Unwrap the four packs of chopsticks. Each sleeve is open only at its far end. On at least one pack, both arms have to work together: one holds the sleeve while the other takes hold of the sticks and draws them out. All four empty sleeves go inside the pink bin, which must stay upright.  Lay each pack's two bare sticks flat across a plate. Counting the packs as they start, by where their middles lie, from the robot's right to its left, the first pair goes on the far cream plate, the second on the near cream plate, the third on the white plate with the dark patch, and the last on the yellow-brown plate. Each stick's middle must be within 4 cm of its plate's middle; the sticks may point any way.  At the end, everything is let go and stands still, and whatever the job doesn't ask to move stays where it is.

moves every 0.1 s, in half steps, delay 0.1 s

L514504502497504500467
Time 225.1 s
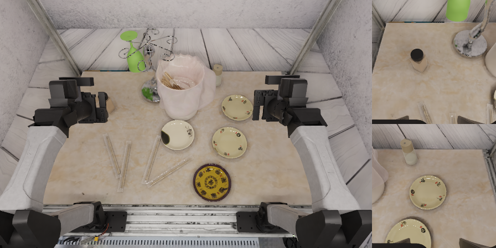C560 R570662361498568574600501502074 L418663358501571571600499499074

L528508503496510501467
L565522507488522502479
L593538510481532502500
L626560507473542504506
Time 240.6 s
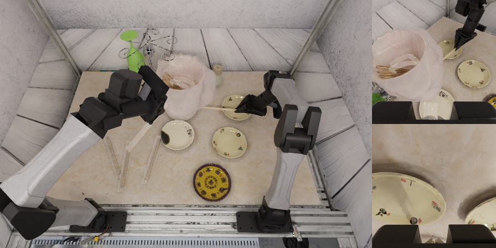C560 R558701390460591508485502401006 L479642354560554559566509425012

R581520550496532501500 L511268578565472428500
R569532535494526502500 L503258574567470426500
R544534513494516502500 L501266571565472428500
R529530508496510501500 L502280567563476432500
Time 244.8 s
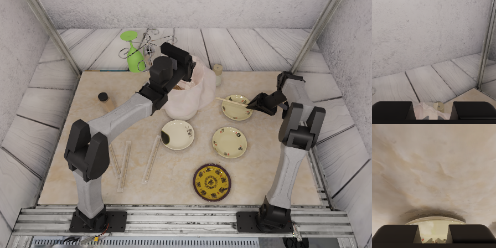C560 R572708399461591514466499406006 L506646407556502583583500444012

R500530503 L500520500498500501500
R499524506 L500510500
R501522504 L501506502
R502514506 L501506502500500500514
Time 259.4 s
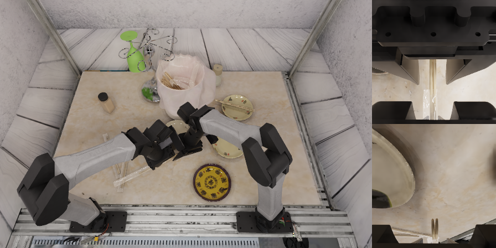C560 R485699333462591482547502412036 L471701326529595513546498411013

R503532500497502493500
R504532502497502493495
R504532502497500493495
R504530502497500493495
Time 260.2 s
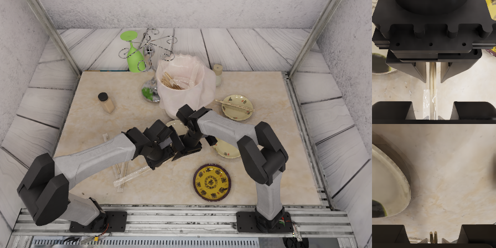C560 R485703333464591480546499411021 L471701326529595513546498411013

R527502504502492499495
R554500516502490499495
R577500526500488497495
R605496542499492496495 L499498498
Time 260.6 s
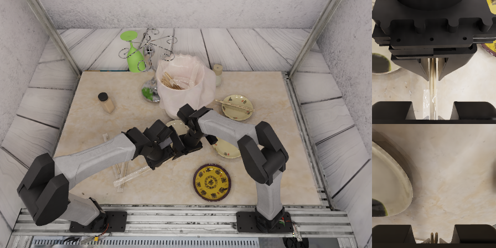C560 R487703334463591480549501413013 L471701326529595513546498411013

R619494546498492497495 L495496497
R621490546498492497495 L488496492
R620488545499490498495 L481496489
R618486542499490498495 L475502484
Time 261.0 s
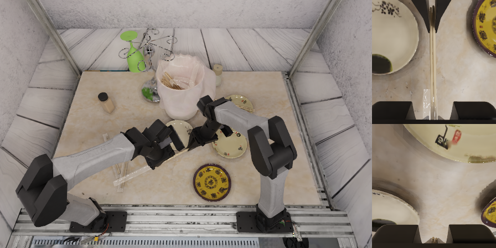C560 R504703343464591480548500412006 L471700326530594514546499411013

R618484542500488500495 L469510481
R621484536500488500495 L474500487497500502500
R625486531499488498508 L483488495499500498500
R625486525499490498500 L497450515507498489500
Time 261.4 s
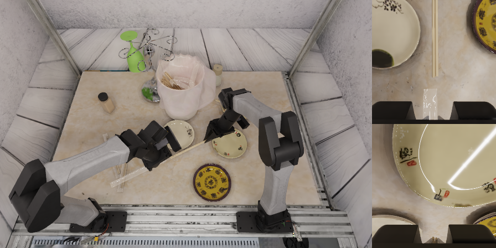C560 R522702352464591481548501412006 L469699325531594516548499412013

R626484523499490498500 L507418531515494483500
R624486524500490500500 L520372553524490473500
R622488525500492500500 L530338573531488465500
R609500521500494500500 L531324580534484460500
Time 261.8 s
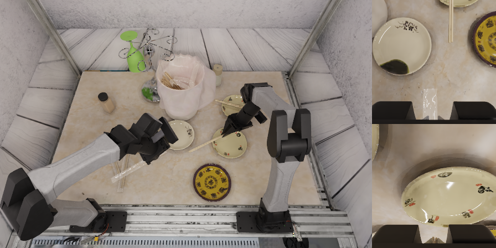C560 R541702359464591482547501412006 L470686331540588527551503414013

R595508516500496500500 L527326578533482461500
R566514506497498500500 L526332577533480458500
R545516502 L527330581537480453500
R525510496 L526320587544476447500
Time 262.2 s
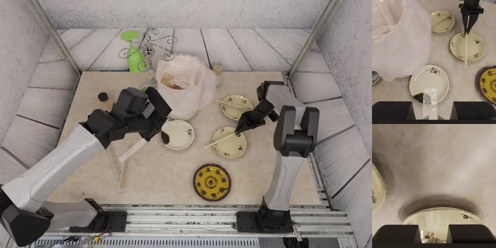C560 R554706362464591482545501411006 L475658345554569548560508420013

R515502496498496501500 L527306594552474440500
R513496497 L524292594559472433500
R513496497 L517282594563470429500
R513496497 L507278589565470430500
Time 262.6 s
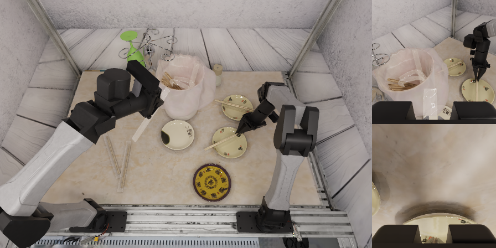C560 R555707362464591481546500411006 L479634357563539567570508429013

R512496498 L502272586566470429500
R512496498 L507288582563474434500
R507496499 L512314582556478442500
R504494499 L526372590542484456500
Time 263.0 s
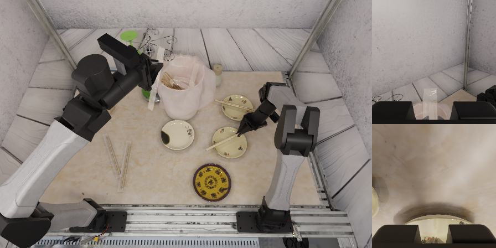C560 R556707362463591481547500412006 L481603367560495580580505440013

R500494500 L535420595529488469500
R500496500 L543462599517492479500
L547484601510494484500
L550510601504494489500
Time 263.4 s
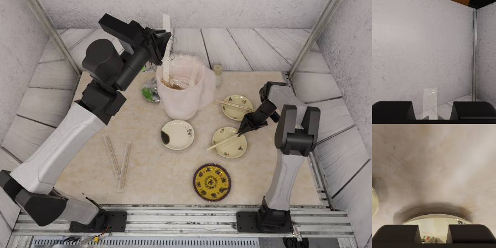C560 R556707361463591480547500412006 L487592380555474579582503443013

L550530601499494493500
L546564596492494499500
L544590590487496503500
L534622575482496507500
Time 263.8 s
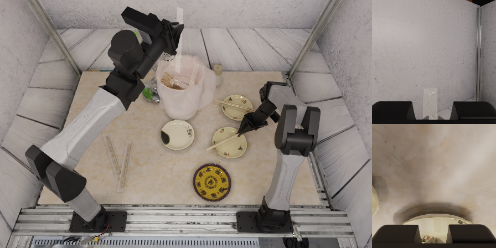C560 R556707361463591480547500412006 L496597393555474580583502444013

L528640564479496509500
L521656552476496512500
L519676549473496514500
L516684546471494515500
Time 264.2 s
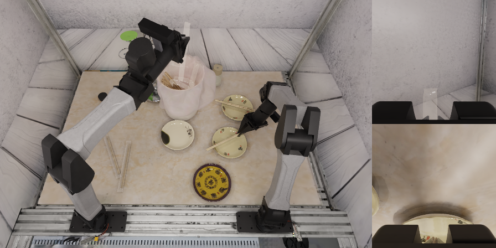C560 R556707361463591480547500412006 L499613399556484581582502443013

L514682543471494515500
L510654535476494512500
L505628529479494509500
L502586524487494506500
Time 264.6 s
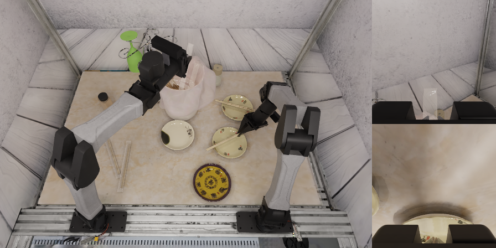C560 R556707361463591480547500412006 L501635402557499582582501443013

L501558520491494502500
L499546518493494501500
L499546518493494501500
L499550518493494501500
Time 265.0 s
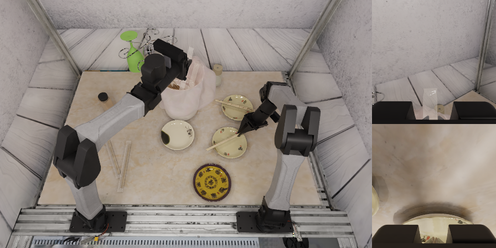C560 R556707361463591480547500412006 L502638403557500582582501443013

L499550518491494502500
L498548517491496502500
L499538511493496503500
L497520505
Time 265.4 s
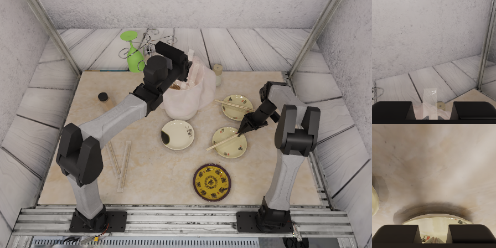C560 R556707361463591480547500412006 L502643404555503583583500445013

L496502501
L497494500
L497494500
L499494498
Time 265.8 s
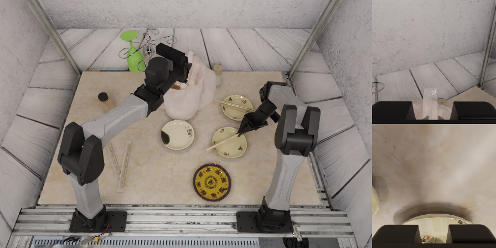C560 R556707361463591480547500412006 L501645405554504584584500446013

L499494498
L499494498
L499494498
L500494497
L500496497
L500496497
R501508504502500499500 L502496499503502498500
R502514509504500499500 L502496499
R501524507 L502506499
R499534506 L502516499
R499538498 L502520499
R497542490496500501500 L500522500502502499500
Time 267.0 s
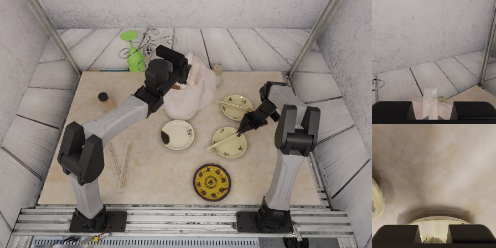C560 R557708363464592483547502412006 L501647405554504584584500446013

R497536487493500501500 L501510502
R498530488493500501500
R498524488494500499500 L504498502503500498514
R498520488 L504498502502500499514
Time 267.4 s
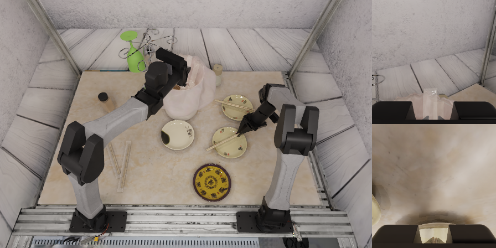C560 R557710363463591482547502412006 L501649405554504584584500446015

R498520488 L503502500500502500509
R497518490 L504504499
R497516490 L503504500
R498512494 L503504500
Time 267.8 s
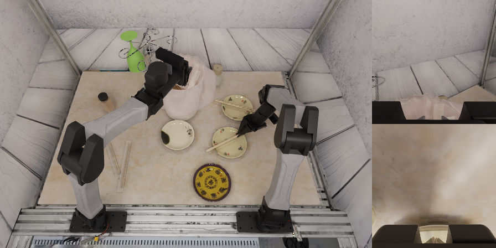C560 R556711362463591481547501412006 L501649405554503584584500446025

R498506497 L503504500
R500502500498500501517 L503504500
R498500501500502500517 L503504500
R500500500500502500512 L503504500
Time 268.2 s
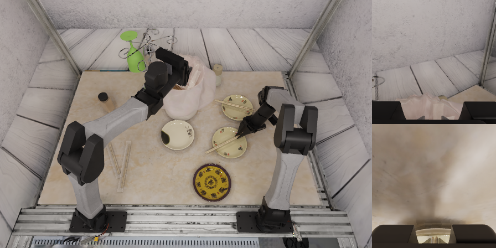C560 R556713361463591480547500412017 L501649405554503584584500446025

L501504502
L501504502
hold
L492502486494498505500
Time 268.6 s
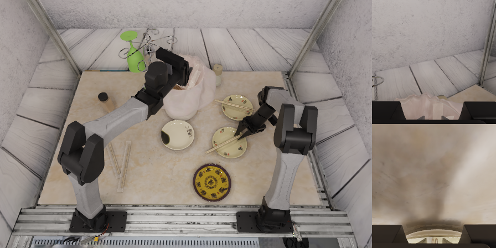C560 R556713361463591480547500412023 L501649405555504584584500445025

L482498474486498508500
R500476510506500501500 L463494440473498517500
R502456522512500498500 L443486410460498524500
R494434515510500500500 L420464374453498530500
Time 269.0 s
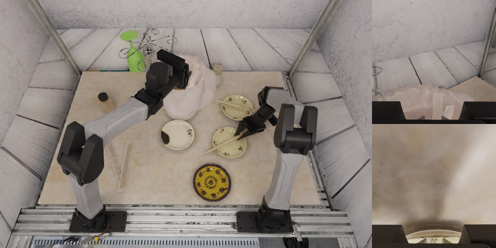C560 R556713361463591480547499411023 L499654402554514583584500445025

R488410510510500500500 L405456353448498534500
R459398494507502499513 L403458347445498534500
R431392484504504499513 L402472348442498536500
R392408471501504502510 L401500364444492532516
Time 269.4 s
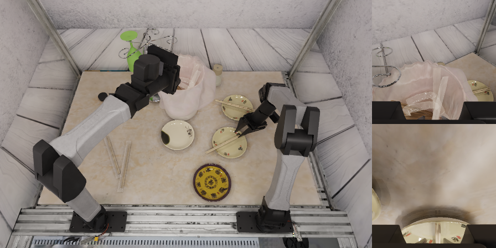C560 R555707362464592483545501411031 L489646385550539577584499445025

R368426462495508504500 L398524379446488528516
R357442453491510505500 L393554404451478522508
R354446455492514506500 L389564428457472517500
R369446461498510507500 L384584434460466514500
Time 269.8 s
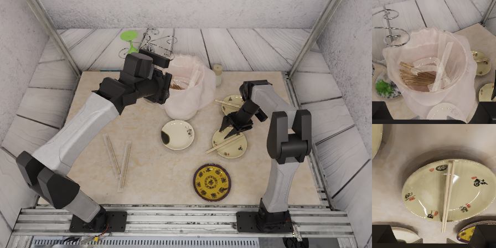C560 R535699356467592480547497412036 L477651372541562567587496450041

R384444467502506509500 L378606434458462515500
R416450478506502511500 L376616425457460517500
R441458483506502511500 L378614421460458517500
R467464493506502511500 L384602416464458516500
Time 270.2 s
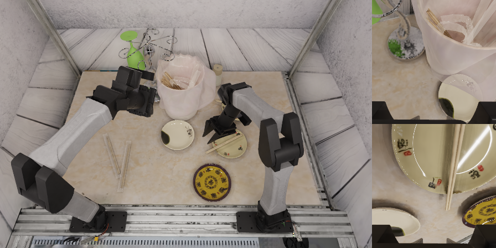C560 R519696350468592477547495412036 L460670364525580555594493468041

R479464499506502511500 L390592414467460513500
R484466500506502511500 L404588425474464513500
R484464500506500511500 L414590438479468512500
R484466500506500511500 L437582456486476511500
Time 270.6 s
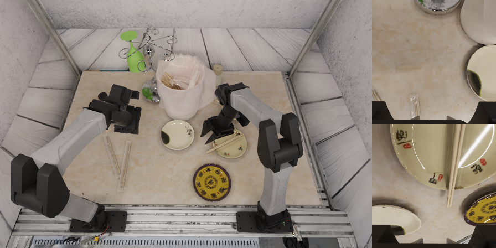C560 R518696349468592478546494411036 L444690352509592539599495488041

R483464498506500511500 L454570478495482507500
R486468498506500511500 L473544496502490506500
R489476499503500507500 L483532501502494506500
R494490499 L489516506504496505500
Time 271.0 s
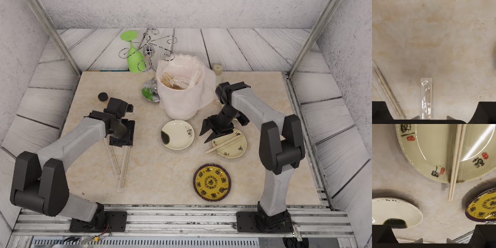C560 R516692349465592480546498411036 L437701345504595530600497496041

L491508507504496505500
L491502505504496505500
L491500505504496505500
L490500503504498505500
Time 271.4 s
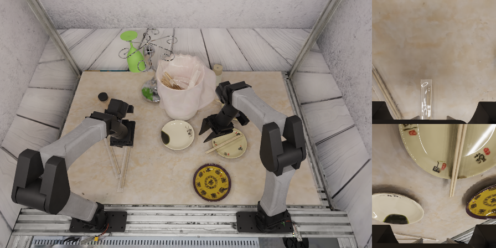C560 R516691349464591480546499411036 L437703345504595530600497497041

L490500503504498505500
L491500502504498505500
L493500501
L496498501
L498496501
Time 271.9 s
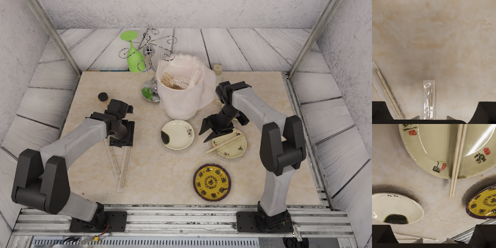C560 R516691349464591480546499411036 L436703345501595531600499498041

L500496500
L500496500
L502496499
L501494502
L501494502
L501494502
L501494502
L504500515506500498500
L505506529510502497500
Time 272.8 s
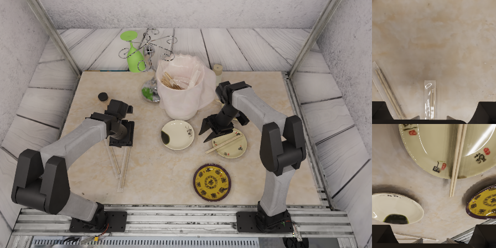C560 R516691349464591480546499411036 L436703345501595531600500498041

L503524539509500498500
L500542541506500498500
L496560527497500500500
L493572513491500502500
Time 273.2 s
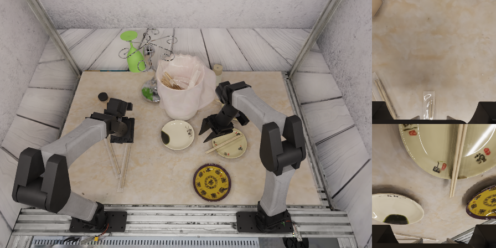C560 R515691349464591480546499411036 L436705351502593537600498499041

L494564499491502502500
L498552497491502502500
L499538496493504501500
L500530497493504501500
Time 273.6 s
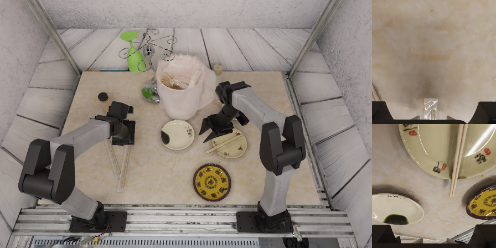C560 R515691349464591480546499411036 L435711351501594535600499501041

L499526496493504501500
L499526493493504501500
L498526491491504502500
L498526491491504502500
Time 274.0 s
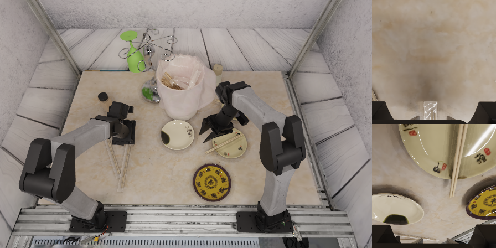C560 R515691349464591480546499411036 L435712352501593536600499501041

L498524491491504502500
L499520493493504501500
L499510496
L502504499
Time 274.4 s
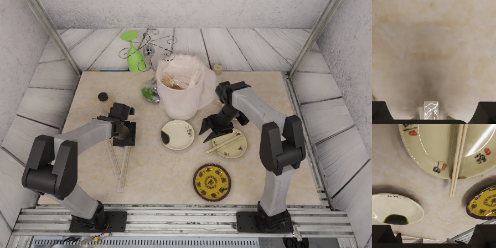C560 R515691349464591480546499411036 L435715351500594533600500500041

hold
hold
hold
hold
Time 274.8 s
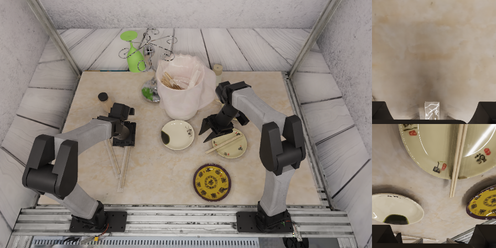C560 R515691349464591480546499411036 L434715351500595533600500499041

L502500499500500500495
L502500499500500500495
L502500499500500500492
L502500499500500500492
L502500499500500500492
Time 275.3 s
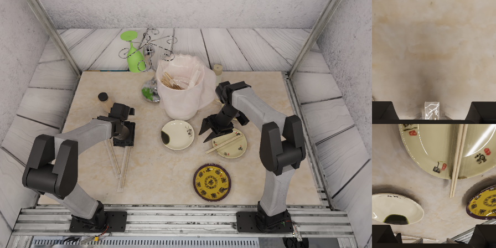C560 R515691349464591480546499411036 L434715351501595533600500499028

L502500499500500500492
L502500499500500500495
L502500499500498500492
L499500498498498501495
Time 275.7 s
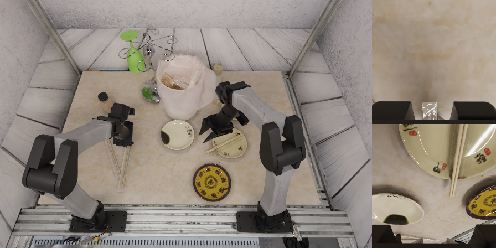C560 R515691349464591480546499411036 L435715351502595533600499499014

L499500498498498501494
L499500498498498501495
L499500498500498500495
L499500498500498500495
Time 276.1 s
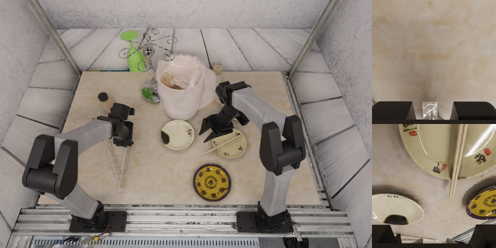C560 R516691349464591480546499411036 L435715351501595533600499499012

L501476507504500499506
L505452516509500498500
L517432505509508498500
L528412493507518499500
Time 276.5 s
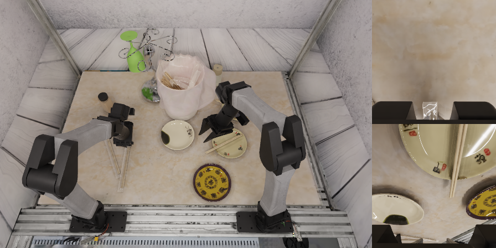C560 R516691349464591480546499411036 L435715351501595532600499499012

L555414463498546504500
L578426435488574507500
L597448407478602515500
L607460391473620517500
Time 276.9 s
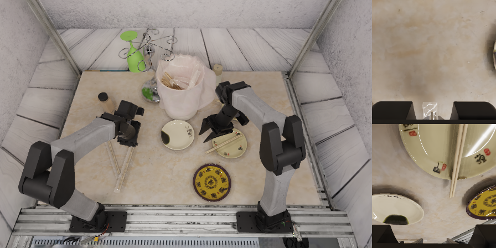C560 R516691349464591480546499411036 L444707346506595529597502476012

L601454389469618519500
L591448396466612522500
L566454419463584530500
L543460435460562540500
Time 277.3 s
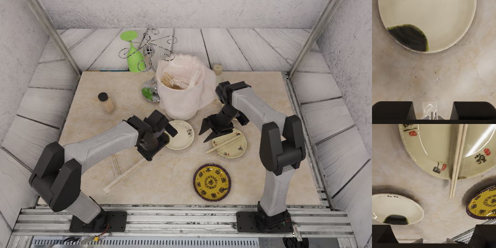C560 R516691349464591480546499411036 L463701331508599511566503425012

L519474459464538542500
L504482476471522541500
L502490493482512525500
L508496507493508511500
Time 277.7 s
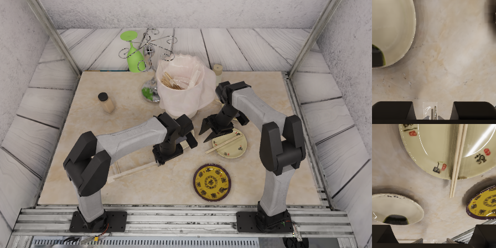C560 R516691349464591480546499411036 L472700326493600494550499413012

R490500503503502500500 L519496521510508490500
R481500505504506502500 L534498529520508471500
R460504498504508502500 L532502528527508458500
R444506491504508502500 L529500523532508447500
